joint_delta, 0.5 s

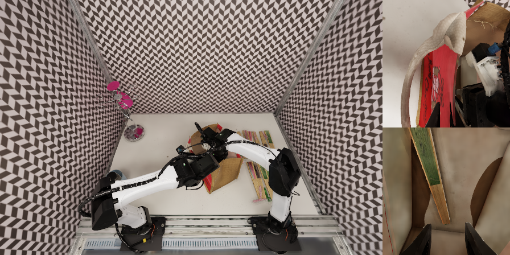R joints 43 109 90 -65 1 6, 280 -45 100, 7 5 -100, 59 -80 0, 41. L joints -65 80 66 -47 -36 -94, 233 50 193, 69 -10 -71, 42 -74 52, 12. Camera -114 70 872, 64 1 -77, 0 -100 -1

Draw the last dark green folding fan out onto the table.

R510521455595494448501 L500500500500500500488
